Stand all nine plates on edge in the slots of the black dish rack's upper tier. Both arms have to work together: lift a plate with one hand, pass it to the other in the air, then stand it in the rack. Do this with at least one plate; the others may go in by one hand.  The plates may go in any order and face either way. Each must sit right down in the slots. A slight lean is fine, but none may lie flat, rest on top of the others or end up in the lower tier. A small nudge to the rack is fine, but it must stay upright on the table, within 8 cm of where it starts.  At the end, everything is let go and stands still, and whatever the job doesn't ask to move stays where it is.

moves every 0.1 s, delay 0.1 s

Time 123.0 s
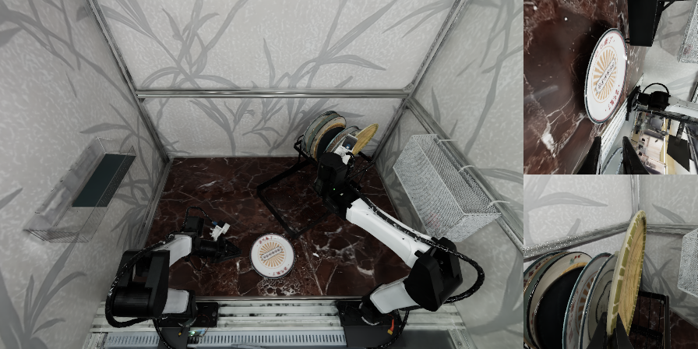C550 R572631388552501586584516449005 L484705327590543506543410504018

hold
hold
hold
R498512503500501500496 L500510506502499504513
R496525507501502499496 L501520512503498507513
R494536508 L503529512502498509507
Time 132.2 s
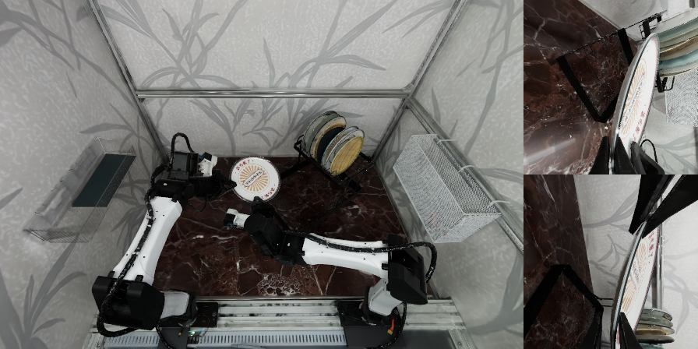C550 R498657354477524594512404527010 L480651365568555549564424497004

R501502499
R501502500
R501502500
R501502500
R501502500
R501502500
R501502500
R501502500
R501502500
R501502500
R501502500
R501502500
R501502499
R501502499
R501502499
R501502499
R501502499
R501502499
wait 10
L501504499499500500515
L501507498498501501515
L493501487499504502512
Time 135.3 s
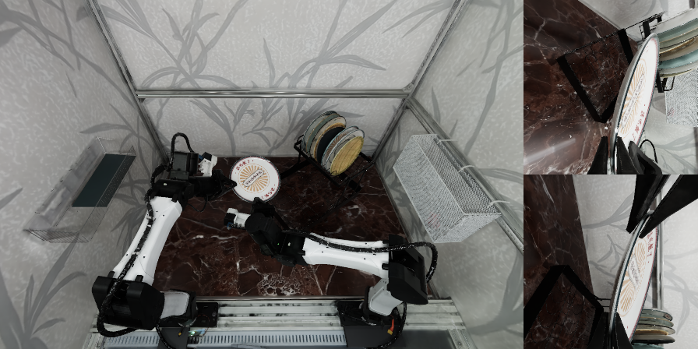C550 R498658354477524594510404527005 L480651365568555549564423498012

R498494501 L483494477500506504500
R508478497503503510497 L462496474510503515500
R518459493506505520496 L444501474520498526500
R540442496508512523496 L438510479529494535500
R558425500510519525496 L436522486531490542500
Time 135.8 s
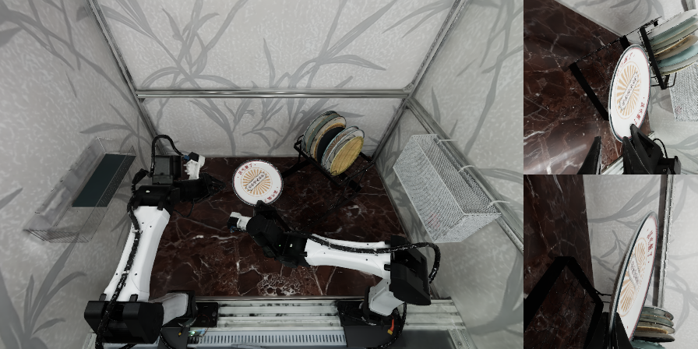C550 R502659353478526594506404528005 L469646359561554557572431488018

R570420504511525526497 L438529491529488545500
R578428505511528525497 L436528496528486547500
R581434507511530528497 L439526496524485545500
R581435507511530532496 L442523495521484542500
R579435510514529539496 L456520497514487532500
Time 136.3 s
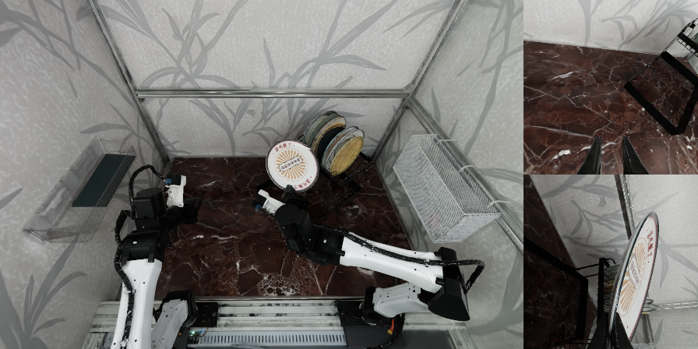C550 R527637354499514599532406513005 L450653350527549583595476483018

R578434513516529544497 L468517498508490522500
R571442519519525550497 L479513503503494514500
R562448522521521553496 L484511504500495510500
R549461527523516554497 L487510505499496508500
R539467530526511555497 L489510504499496507500
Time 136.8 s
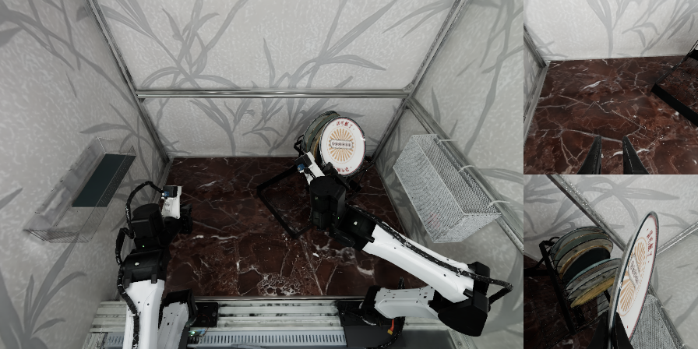C550 R555621362529506595568429483005 L443655347513542590599495488018

R529477532527506553496 L490510504499496506500
R521486534527503551496 L490511504498496506500
R515495534526501547496 L492509503498497505500
R512502533526499545497 L494505502499498503500
R509505529524498539497 L497504502
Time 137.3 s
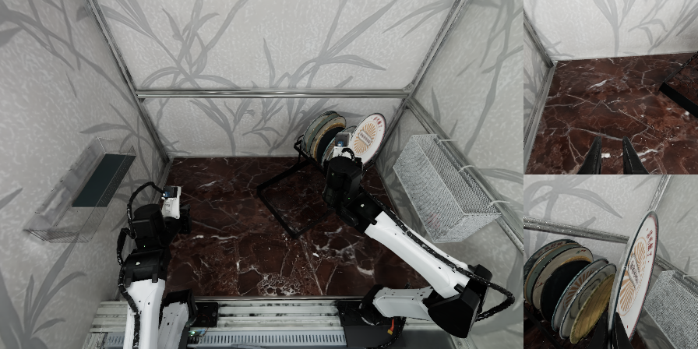C550 R570620374542503591588476460005 L440657348508543590600500491018

R507503527523497535497 L499503501
R503494522519497527497 L500502501
R501488517516498520497
R498484511514498514497
R497482507512498511496
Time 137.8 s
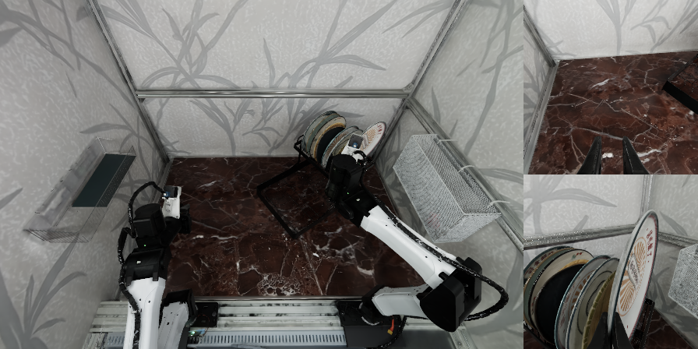C550 R574627382543504590590504457005 L440658349507544590600501491018

R497481505511499510497
R497482505510499509497
R498483504510499508496
R498482504510499508497
R498482503509499507497
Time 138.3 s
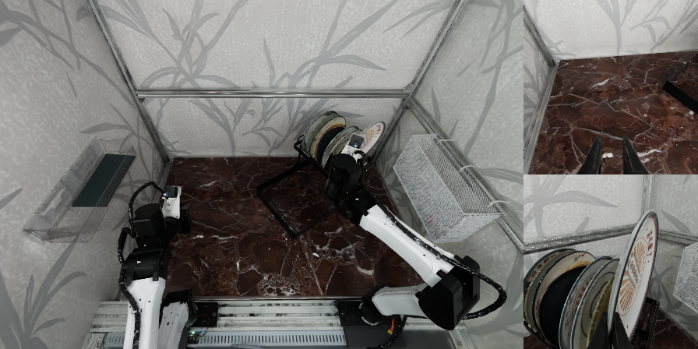C550 R574627383542503591590508458005 L440658349507544590600501491018

R499484502508499506497
R499487501506499504497
R500491500504500503497
R500495500
hold
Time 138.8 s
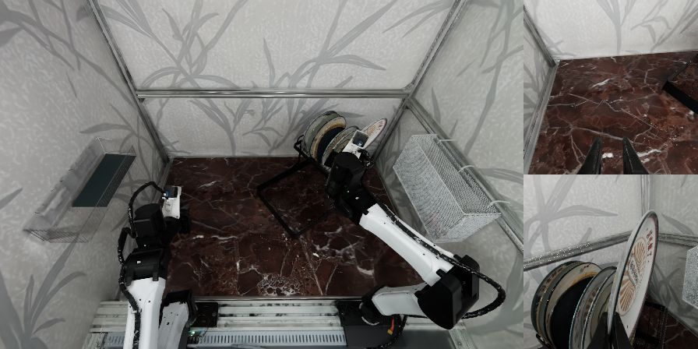C550 R573622384542498591590517459005 L440658349507544590600501491018

hold
R500503500
R500503500
R500503500
R500503500
R500503500
R500502500
R500502500
R500502500
R500502500
R500502500
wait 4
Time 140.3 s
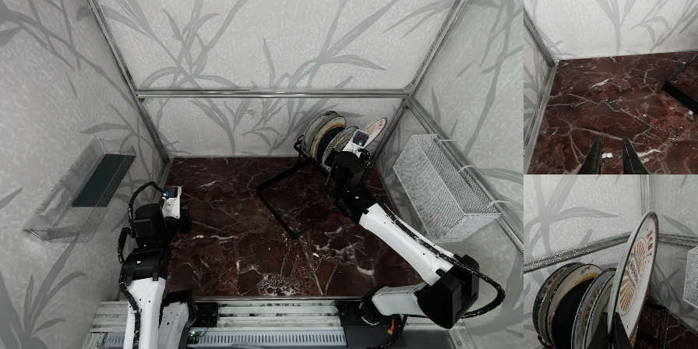C550 R573622384542499591590517459005 L440658349508544590600501491018

hold
R500505500502499498497
R500509500504499497497
R500518500505498496497
R500519501507498497497
R499522502507498497497
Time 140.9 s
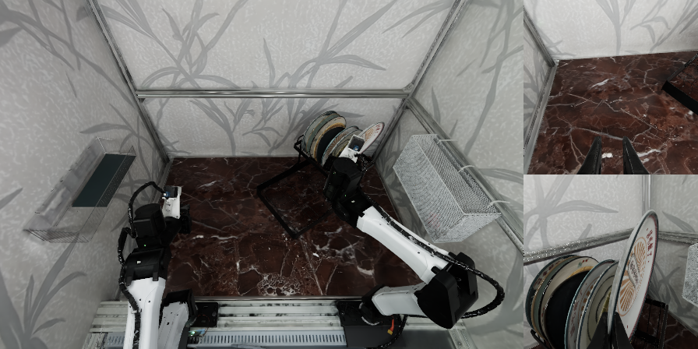C550 R573629384542498591590513459005 L440658349508544590600501491018

R498524503507498498497
R497528504505498498497
R496529504503498499497
R496527504501498498497
R495525504499498498497
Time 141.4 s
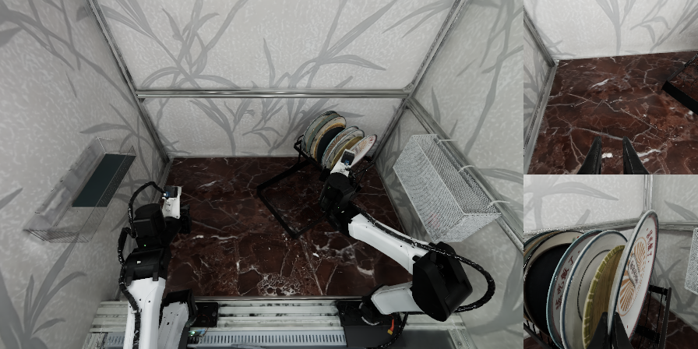C550 R573643385542496591591509459005 L440658349508544590600501491018

R496525503497497496497
R496526501495497495497
R498514499498498497497
R499502498
R500496498
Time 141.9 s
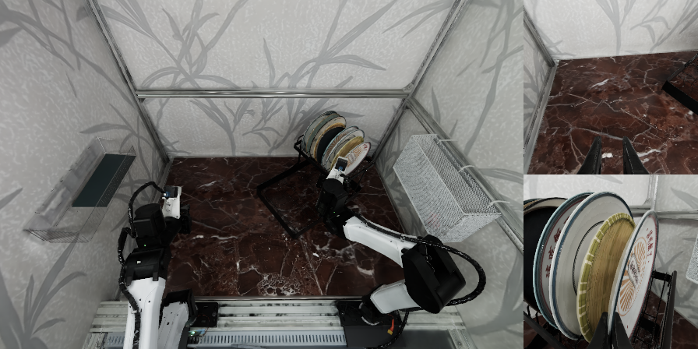C550 R572652386541499591591503459005 L440658349508544590600501491018

R499496499
R499496499
R499496499
R499496499
R499496499
R499496498
R500496498
R500497498
R501496498
